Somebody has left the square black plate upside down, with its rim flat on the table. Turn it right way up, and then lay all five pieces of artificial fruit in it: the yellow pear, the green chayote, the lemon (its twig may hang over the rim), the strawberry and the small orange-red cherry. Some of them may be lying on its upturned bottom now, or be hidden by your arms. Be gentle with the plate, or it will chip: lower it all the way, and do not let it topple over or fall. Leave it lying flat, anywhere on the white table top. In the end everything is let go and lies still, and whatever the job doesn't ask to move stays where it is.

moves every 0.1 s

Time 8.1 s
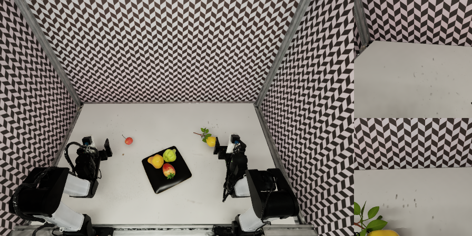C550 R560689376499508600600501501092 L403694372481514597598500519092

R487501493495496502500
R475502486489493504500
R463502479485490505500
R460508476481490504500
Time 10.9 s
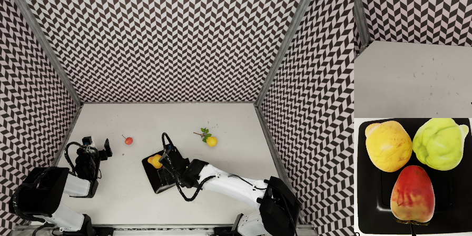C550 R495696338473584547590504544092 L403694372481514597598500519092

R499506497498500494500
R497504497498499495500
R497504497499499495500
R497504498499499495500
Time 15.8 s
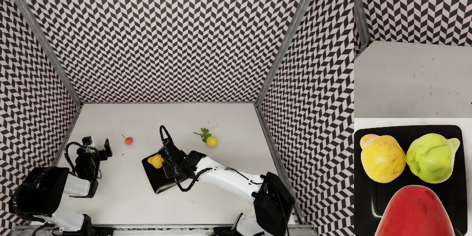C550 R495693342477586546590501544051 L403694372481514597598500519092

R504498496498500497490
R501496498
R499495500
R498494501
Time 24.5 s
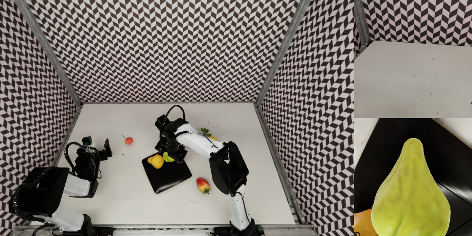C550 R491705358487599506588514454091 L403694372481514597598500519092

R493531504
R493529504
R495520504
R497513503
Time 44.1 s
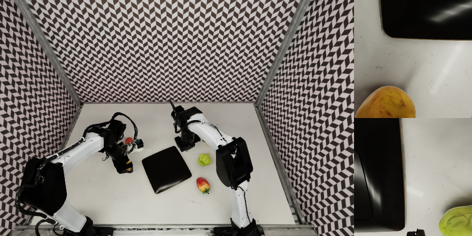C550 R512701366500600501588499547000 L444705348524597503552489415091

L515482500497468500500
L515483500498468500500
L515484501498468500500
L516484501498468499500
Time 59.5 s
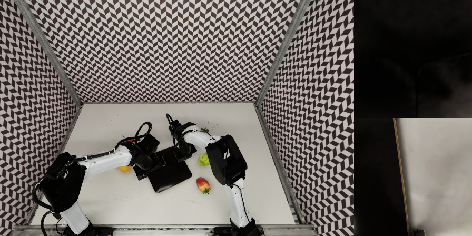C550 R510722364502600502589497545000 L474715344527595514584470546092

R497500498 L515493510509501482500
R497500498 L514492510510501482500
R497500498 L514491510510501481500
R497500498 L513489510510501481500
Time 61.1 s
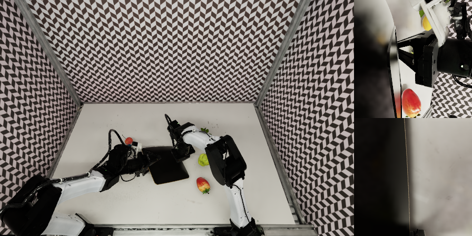C550 R507722363498600500589502546000 L480695347582540541537409515052

R526490512 L492505497498496494481
R534478516501501497500 L495507499496496497472
R540465518502501496500 L497510501494496500481
R536463518504501495500 L496515500493496503490
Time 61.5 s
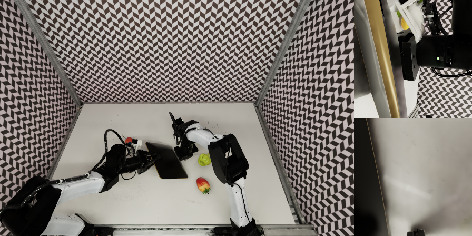C550 R511721364496600496589506545000 L481689348585531542529405511020

R533453518506500495500 L498515503493495504480
R532448516506500494500 L499516504493495505480
R532444516506500495500 L499517505493495506494
R529450514507500495500 L496519506493495506500
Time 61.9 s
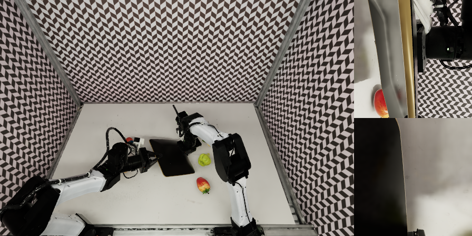C550 R514713368495600495589506546000 L484685348586529541527404511004

R531455511506500494500 L493523505493494507500
R529459508506500494500 L491526504492494507500
R528460509506500494500 L491527504492494507497
R527462510507501494500 L491526504493494506497
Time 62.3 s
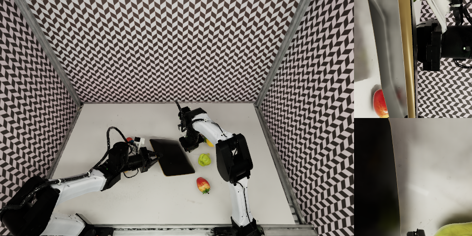C550 R516708368496600494589506546000 L484686349586530541528405512004

R527463510507501494500 L491525504494495506497
R526465509507501494500 L491522503494495505497
R526465509507501494500 L493517501496497504497
R526466509507501494500 L495512499497498503497
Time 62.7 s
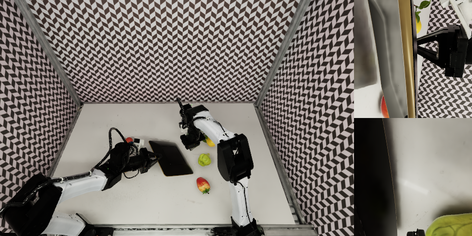C550 R517704369496600494589507546000 L483690350583535543531406517004

R526466509507501494500 L496508499
R525470508507501494500 L497507498
R525473508507501494500 L498505498
R524475507507501494500 L498503499
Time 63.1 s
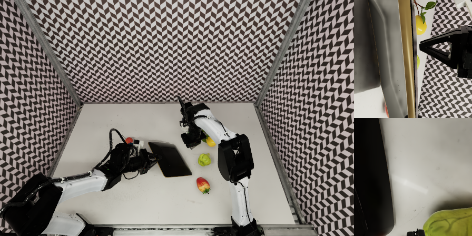C550 R518703369496600494589507546000 L483691349582537543532407519004

R523475508508501494500
R523476508508501495500
R522475508508501495500
R520478508507501495500
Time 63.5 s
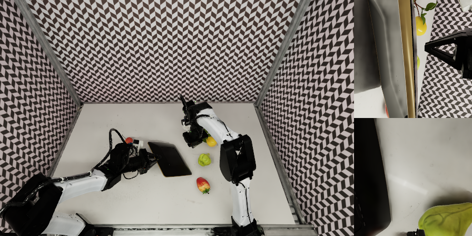C550 R520699370495600496589506545000 L482691349582537543532407519004

R515484506506500495500
R509494503503500495500
R505501501501500496500
R503503500
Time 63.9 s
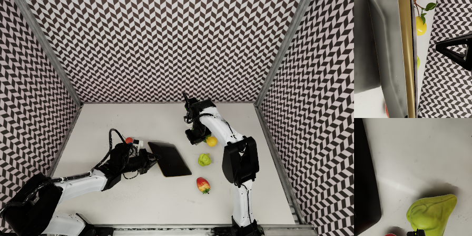C550 R523695371499600501589501546000 L482692349582537543532407519004

R501503500
R500503500
R499503500
R499503500
R499503500
R499503500
R499503500
R499503500
R499503500
R499503500
R510503505501496502540 L501485499
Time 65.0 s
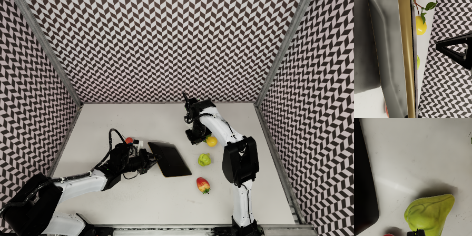C550 R524696372500600501589499546007 L482692349582537543532407519004

R521502509504493503540 L501470500
R523501510505492504540 L501467500
R528494515508489506540 L499458500506501501497
R528487519512486508540 L497454498511501503497
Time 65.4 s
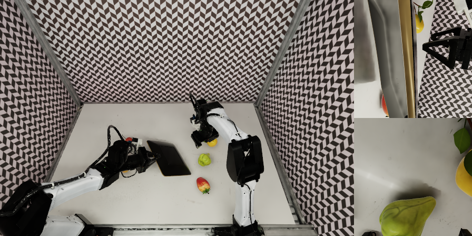C550 R532700374500600501587500549066 L482687348582539542534408520004

R525486519512485509526 L496456497513501504497
R529489520513484509510 L495453498516501505497
R529492521513482509500 L493452500517500506497
R524493518512483508500 L494457499516500506497
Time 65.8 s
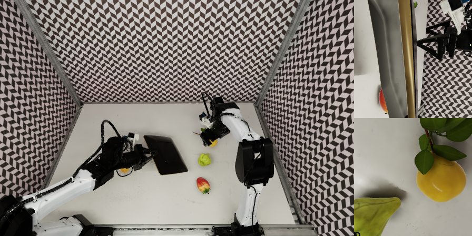C550 R543699379492599509582501558091 L479677347581539544539408509004

R518499516512483508500 L497466500525505511497
R511504514512483508500 L499476501533510516497
R503501510510486507500 L501482503545516523497
R496495509509490505500 L501481504554520527497
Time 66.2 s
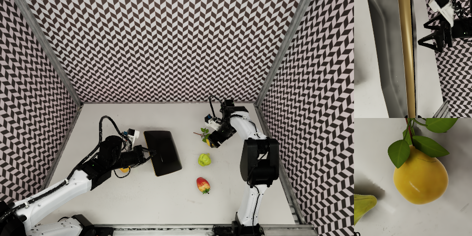C550 R551704381486598512574502567091 L478674346579541546552416485004

R493489509508493504500 L502478505562524529497
R494488507506495504500 L503476506567526531497
R495488504505497503500 L503475506570527532497
R495488503504497503500 L503475506571528533497
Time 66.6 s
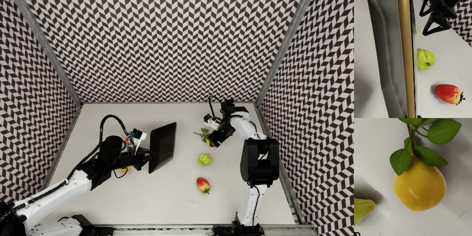C550 R550703382483597515571501571091 L478675346579541546560464429004

R496489503504498502500 L503475506572528533497
R497493502502499502500 L503474506572528533497
R499497502 L503474506571528533497
L503474506570527532497
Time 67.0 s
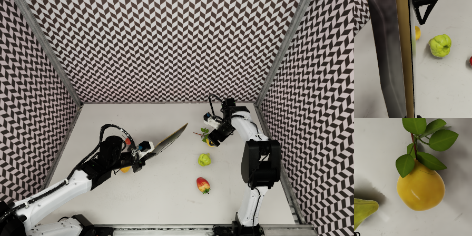C550 R549701383481597518570501572091 L478675346579541546535532412004

L503474506564525529497
L504474505559523526497
L501489503546517520497
L498504501535511516497
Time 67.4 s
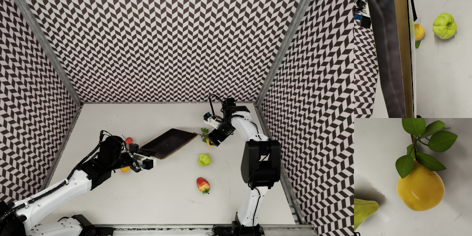C550 R549700383481596518570501572091 L478675346579541547501575434004

L496517499526507512497
L494526497521505511497
R500503499 L494525498519504509497
R500503499 L496520501519503507497
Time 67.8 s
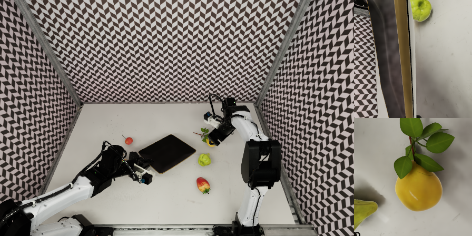C550 R549700383481596519570500572091 L474689343575546547484582445004

R500503499 L497521502519503507497
R500502499 L498522503519503507497
R500502499 L498522503519503506497
R500502500 L498522503519502506497
